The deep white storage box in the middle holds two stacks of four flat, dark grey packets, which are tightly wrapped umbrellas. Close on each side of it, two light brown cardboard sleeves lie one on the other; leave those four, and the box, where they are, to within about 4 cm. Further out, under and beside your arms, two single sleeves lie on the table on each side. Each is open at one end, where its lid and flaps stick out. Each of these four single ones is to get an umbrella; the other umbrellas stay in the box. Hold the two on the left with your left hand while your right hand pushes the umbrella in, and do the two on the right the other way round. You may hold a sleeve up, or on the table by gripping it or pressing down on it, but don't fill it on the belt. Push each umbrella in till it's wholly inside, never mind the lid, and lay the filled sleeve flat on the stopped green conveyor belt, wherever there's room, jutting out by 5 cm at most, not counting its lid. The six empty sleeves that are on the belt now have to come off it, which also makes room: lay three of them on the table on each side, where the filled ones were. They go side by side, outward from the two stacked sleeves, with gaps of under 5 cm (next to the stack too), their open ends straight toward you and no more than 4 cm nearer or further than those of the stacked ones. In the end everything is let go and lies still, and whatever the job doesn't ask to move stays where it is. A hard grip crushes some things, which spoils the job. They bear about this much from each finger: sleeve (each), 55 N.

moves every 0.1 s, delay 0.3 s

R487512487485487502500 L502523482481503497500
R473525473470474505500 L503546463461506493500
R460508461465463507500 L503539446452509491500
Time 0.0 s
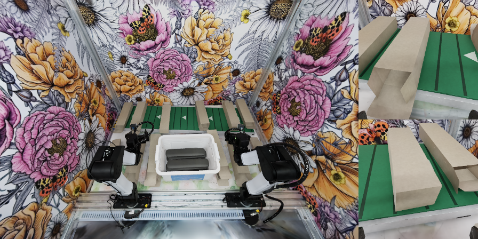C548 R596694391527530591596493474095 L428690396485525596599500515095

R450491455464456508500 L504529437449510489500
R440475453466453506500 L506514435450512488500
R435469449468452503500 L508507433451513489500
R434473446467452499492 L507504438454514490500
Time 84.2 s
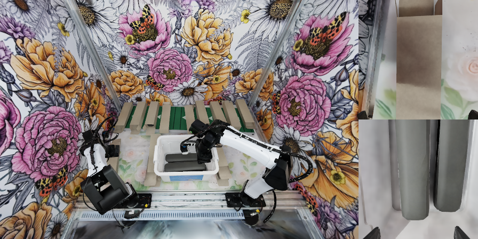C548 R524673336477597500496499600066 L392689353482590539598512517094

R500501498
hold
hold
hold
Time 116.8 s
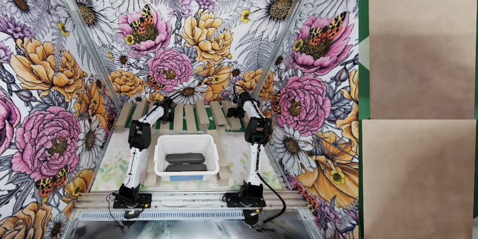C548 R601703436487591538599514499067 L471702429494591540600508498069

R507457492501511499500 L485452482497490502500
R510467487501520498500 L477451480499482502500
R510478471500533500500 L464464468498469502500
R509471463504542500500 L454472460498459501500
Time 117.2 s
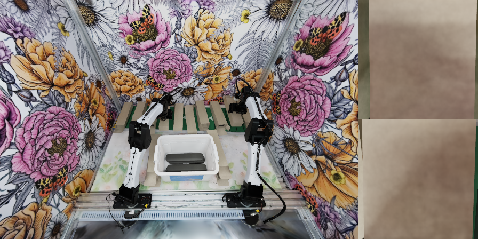C548 R601687436488590543599514498067 L470689428493591540600508499069

R508467456507549499500 L446477451498451500500
R506467457509552497500 L442475447500446500500
R506480454506554498500 L443478446501444500500
R509493449503556498500 L445483444501444499500
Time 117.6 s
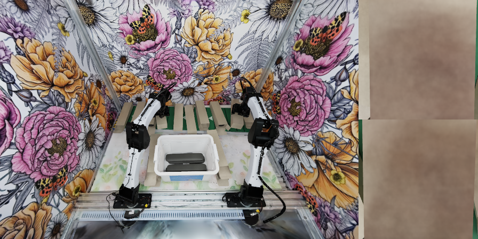C548 R604684422502593538592513463067 L460682420480592534595510530069

R511501446501556498500 L450492442500444498500
R511503443500556498500 L454498440499445497500
R510502441501556499500 L460502440497445495500
R510502440501556499500 L464504441497445493500
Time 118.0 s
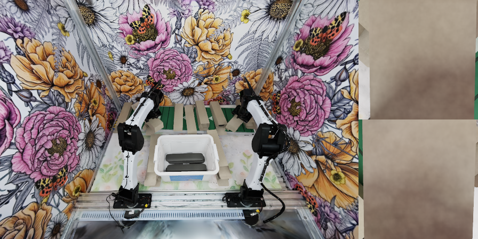C548 R603681407522592533563513423067 L445677407467592521567507574069

R512506440502556500500 L467506444497446490500
R513510442502555500500 L469507445498446488500
R513518443503550501500 L469507450500448488500
R513523445504546501500 L470507455502449488500
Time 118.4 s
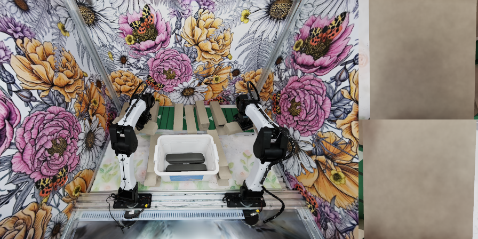C548 R604682392533593518516514402067 L432680393467594502521506598069

R515528447503536498500 L471513457504454491500
R517529453503527494500 L472519458504459495500
R516529459502516492500 L477527458502472502500
R514527463500509491500 L481531462499483509500
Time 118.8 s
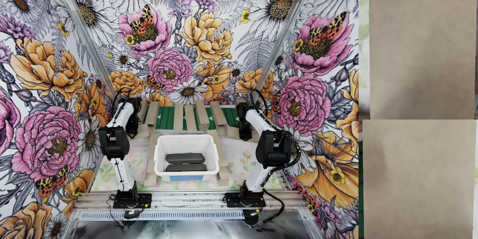C548 R606690376535594504471515405067 L419684380479597490471504596069

R511522468498504492500 L494533467496497513500
R509518471496501493500 L501533471494507515500
R507510481497500495500 L508527473492510512500
R506503488498500496500 L509521473491509508500
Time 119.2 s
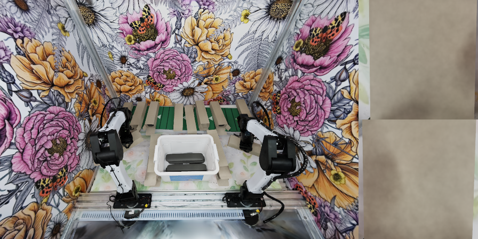C548 R608701363538592498460514410067 L412695368478596483451504587069

R506498494499500496500 L504509480494505505500
R506498493498500496500 L500502484496502504500
R506498492498500496500 L499497488497501503500
R506498491497500496500 L500496488497501502500
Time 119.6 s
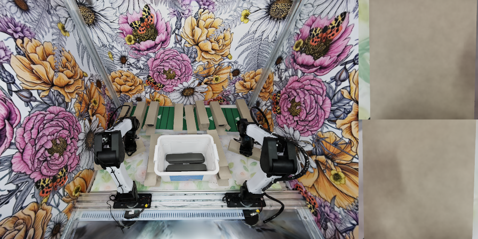C548 R608704361539592497460514410067 L415704362469593479459506591069

R506498491497500496500 L501495486496501502500
R505498491497500497500 L501495486496501502500
R503499492497500498500 L501496487496501501500
R502500493 L501497488496500501500
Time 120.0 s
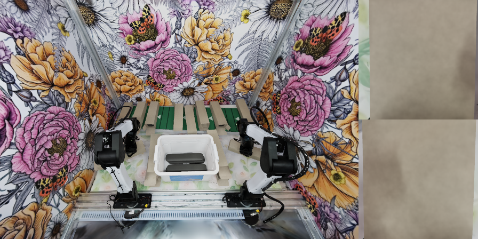C548 R609703361540592497460515410067 L414704362467592480459505591069

R501500495 L500499491496499500500
R500500497 L500500494
L500500497
hold
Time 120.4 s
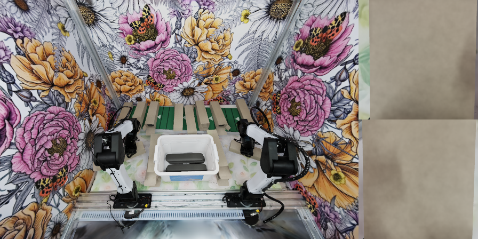C548 R610703359542591496460514409067 L415703360466592479460506591069

hold
hold
hold
hold
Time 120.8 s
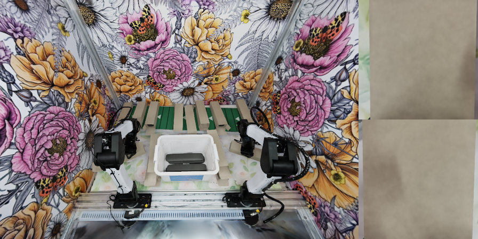C548 R610703358542591495460513409067 L415703359466591477459508591069

R499507502 L500507502
R499514503502500500500 L501514503
R499520502 L502519502
R498523503 L502523503
R499520505501500500500 L501521504
R499519505 L501518505
R500515504 L501513505
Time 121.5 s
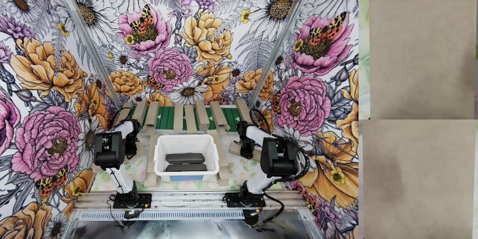C548 R610707357542591495460513409067 L415706357466591476459509591069

R499512503 L501510505
R499507504500500500517 L501507505501501500517
R499505505500500500517 L501506505501501500517
R500505504500500500511 L501506505500501500511
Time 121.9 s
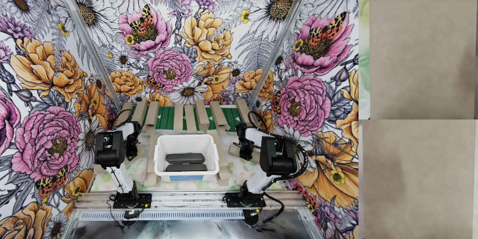C548 R610710357542591495460514409067 L415709358466591476459508591069

R500505504 L501506505
R496493499497500500500 L505493501498501500500
R491481495495500500500 L508479498497500499500
R489467497496499501500 L511465502497502499500
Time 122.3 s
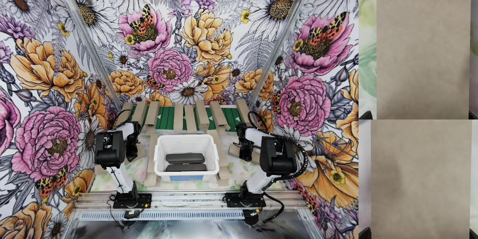C548 R610710357542591495460514409082 L415709358466591476459508591085

R486457502498497501500 L511456506499503499500
R487458509501486502500 L508457514503514500500
R487464514501476503500 L505461518505524500500
R491480512499460504512 L501475517505540500510
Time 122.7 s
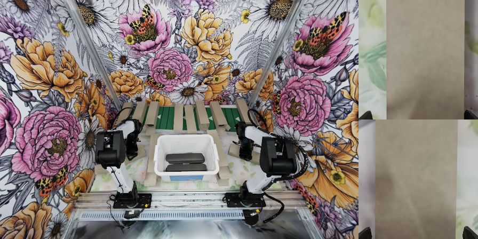C548 R608702357542590494461512409082 L417702359465590475460510591085

R493492512498448505512 L498486518505552501510
R493499511498438505507 L499495516505561499506
R492503510497433504500 L501498517506567497500
R491501512498430504500 L501497519506570496500
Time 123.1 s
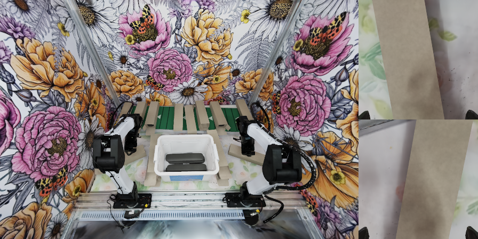C548 R606693360541591507489513401094 L418692362462592490487505599094

R489500513498428503500 L502496520507571496500
R488499514499427503500 L503495518506572496500
R486498513500426502500 L506495516506573496500
R486497513500426502500 L508493516507574495500
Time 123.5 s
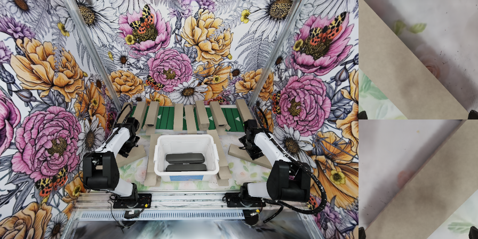C548 R606693357528594522545507411094 L417692360468594514546503588094

R487495513501426502500 L509491515508574495500
R487494512501426502500 L510491514507575494500
R487493512502427502500 L511491512507574494500
R488492512503427502500 L511490510506574493500
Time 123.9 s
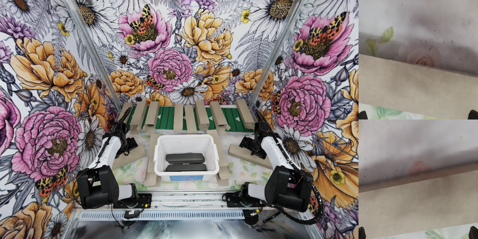C548 R606693356512595528585505448094 L416692358485595526586499552094

R488492509504427502500 L510487510507573493500
R489492509505428502500 L508487508507572492500
R490493508505429502500 L507487506506571492500
R491494508505432502500 L504489505504568494500
